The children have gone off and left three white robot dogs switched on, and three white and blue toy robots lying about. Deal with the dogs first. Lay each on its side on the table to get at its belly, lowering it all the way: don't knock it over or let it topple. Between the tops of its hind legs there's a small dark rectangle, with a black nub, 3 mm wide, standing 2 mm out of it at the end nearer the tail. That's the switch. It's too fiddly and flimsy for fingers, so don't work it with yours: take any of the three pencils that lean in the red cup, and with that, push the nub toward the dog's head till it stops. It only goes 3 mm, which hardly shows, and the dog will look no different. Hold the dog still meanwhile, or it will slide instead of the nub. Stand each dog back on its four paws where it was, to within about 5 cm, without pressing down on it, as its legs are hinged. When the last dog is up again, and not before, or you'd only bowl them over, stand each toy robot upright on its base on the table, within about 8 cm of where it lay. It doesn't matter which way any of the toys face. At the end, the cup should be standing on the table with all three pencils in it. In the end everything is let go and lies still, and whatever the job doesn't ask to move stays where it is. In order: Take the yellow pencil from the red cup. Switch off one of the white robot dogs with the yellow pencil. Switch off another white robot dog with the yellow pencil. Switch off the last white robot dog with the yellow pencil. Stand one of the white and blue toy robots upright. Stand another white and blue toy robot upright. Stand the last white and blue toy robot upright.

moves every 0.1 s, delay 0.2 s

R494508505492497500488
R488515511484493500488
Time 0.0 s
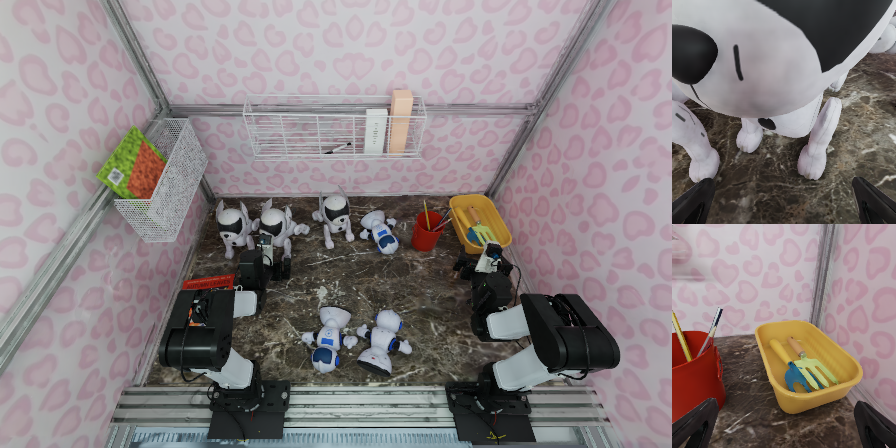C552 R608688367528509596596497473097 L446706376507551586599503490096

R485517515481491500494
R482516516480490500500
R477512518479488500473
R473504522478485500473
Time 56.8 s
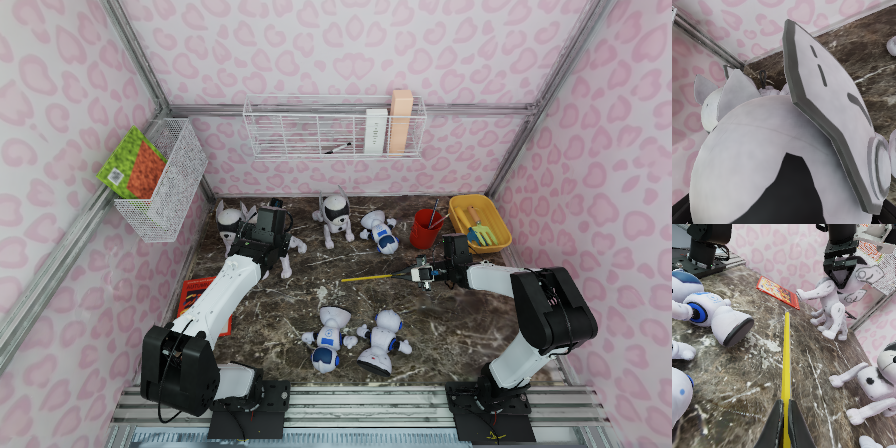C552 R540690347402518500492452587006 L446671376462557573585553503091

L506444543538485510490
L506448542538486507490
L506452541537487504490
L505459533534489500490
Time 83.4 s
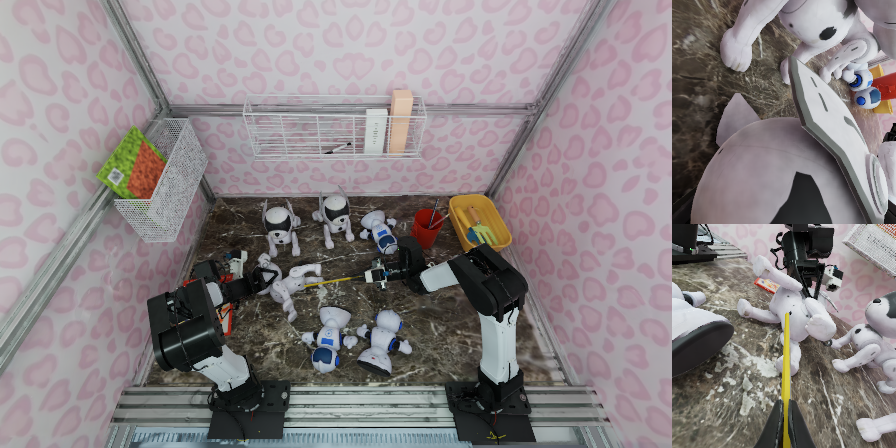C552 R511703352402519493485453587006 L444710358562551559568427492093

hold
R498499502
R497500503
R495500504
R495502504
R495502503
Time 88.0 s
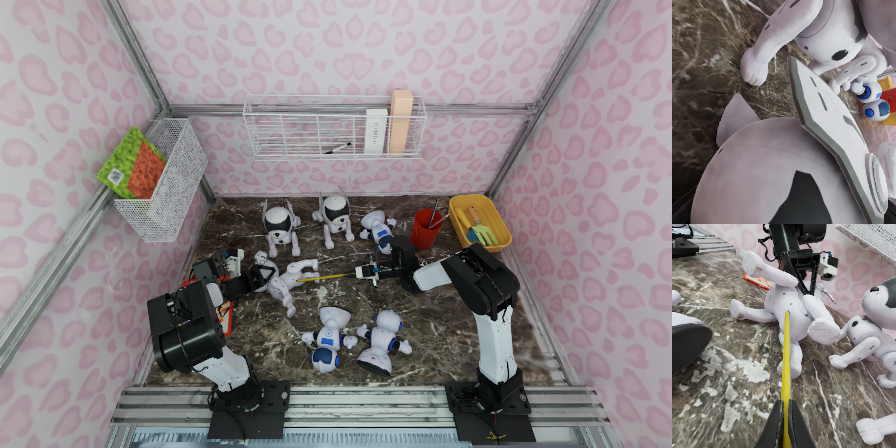C552 R505703356402521498489457589006 L441710361556553563571429497093

R461487479505494503495 L529501488500509497490
R463487478505493503495 L530501486500510497490
R465488477506493503495 L532502485500511496490
R467488476506492503495 L534503483499512495490
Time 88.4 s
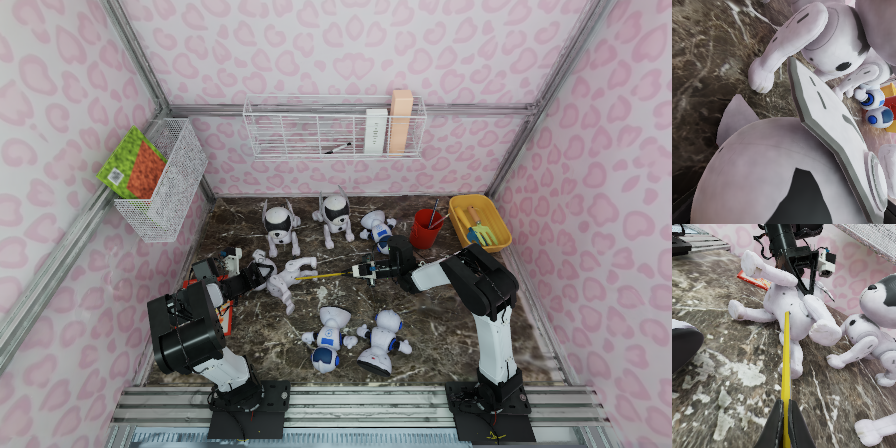C552 R503703357402522501491457590006 L439709363552554566572431499093

R468488476506491503495 L535504482499513495490
R474489477506491503495 L532504482499513495490
R480491479506491503495 L529504482499513495490
R485492480506491503495 L526504483499513495490
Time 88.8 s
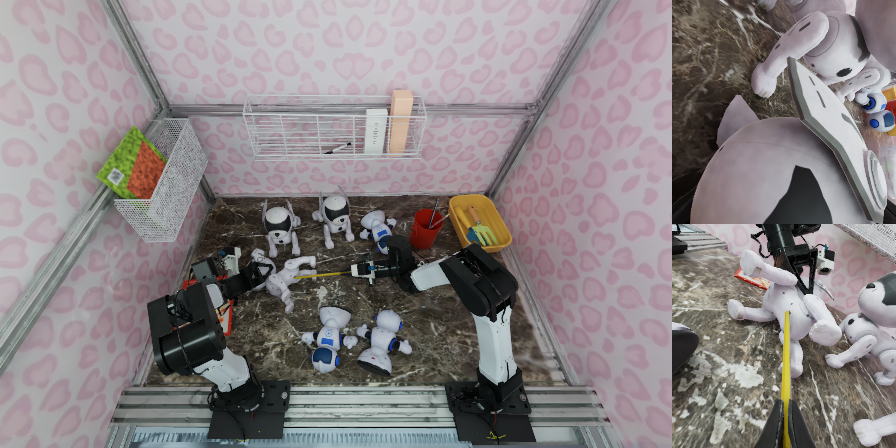C552 R503703357402522501492457590006 L439709363552554567572431499093

R491493481506491503495 L524504483499513495490
R496494483506491503495 L521504483499513495490
R502496484505491503495 L518505483499513494490
R507497486504491503495 L519504483499512494490
R513498489504492503495 L518503485500511495490
R516498492503494503495 L516501488501509497490
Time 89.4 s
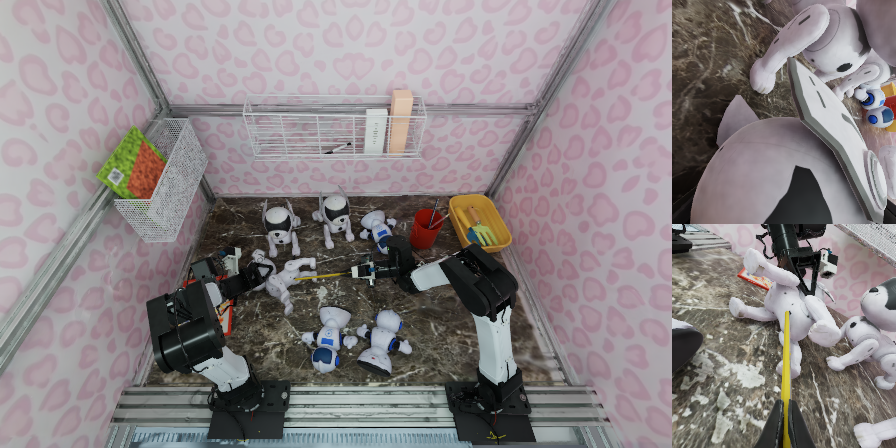C552 R503703356402522499489455589006 L440710361555554564571429498093

R519499493502496502495 L514501490500507497490
R519498495502497502495 L512501492500506497490
R516496494502497502495 L511501492500505497490
R513493492503496502495 L509501493499504497490
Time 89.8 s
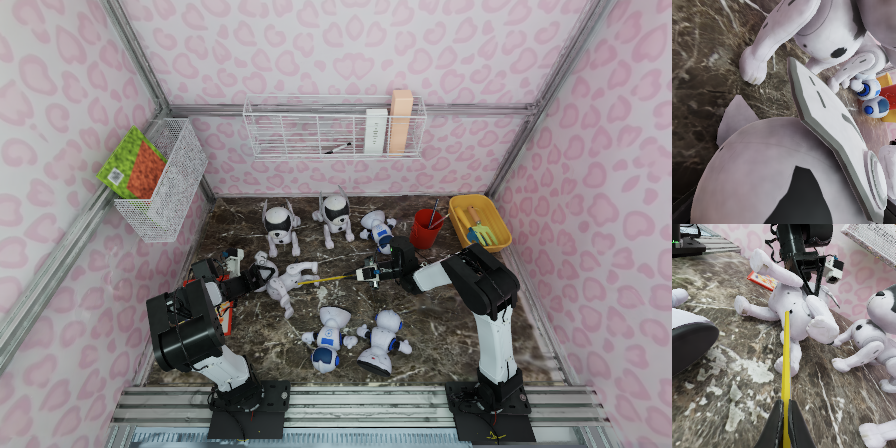C552 R507705354402521496487455588006 L441710360558553562571429494093

R513492491503496502495 L507501495499502497490
R513490491503497502495 L505501496499501497490
R513488492503497503495 L504501497499500497490
R510486494504497503495 L503501497499500497490
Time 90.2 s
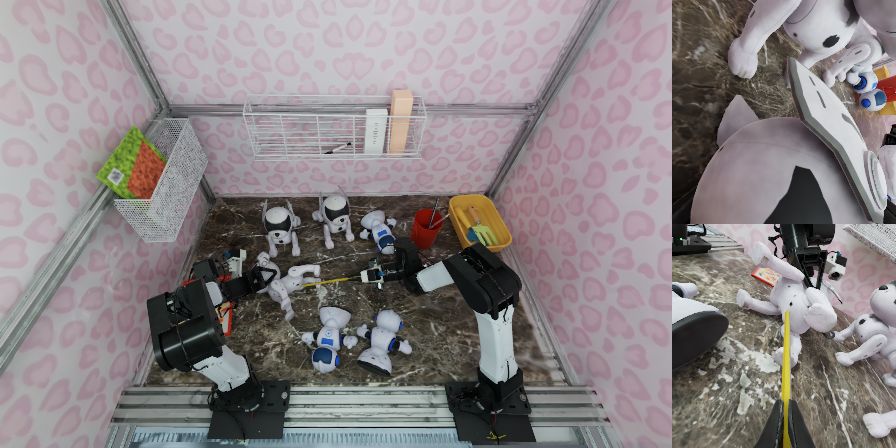C552 R510706353402522495486456589006 L443710359561552560570429491093

R507485495504497503495 L502501498
R505486495504497503495
R505486495504497503495
R505487495504497503495
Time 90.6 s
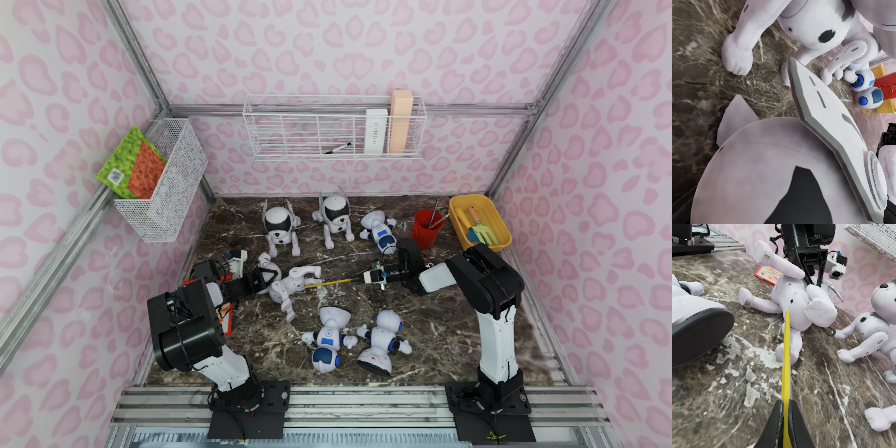C552 R511706353402521495486455588006 L444710359562551560569428490093

R505487495504498503495
R504488497503498502495
R502492498
R500497499
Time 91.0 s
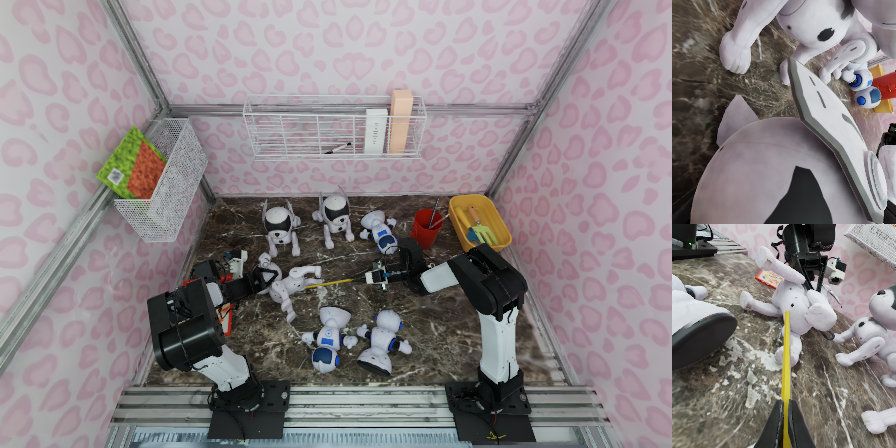C552 R512703352402520494485453587006 L444710358562551559568428491093

R500500500
hold
hold
hold
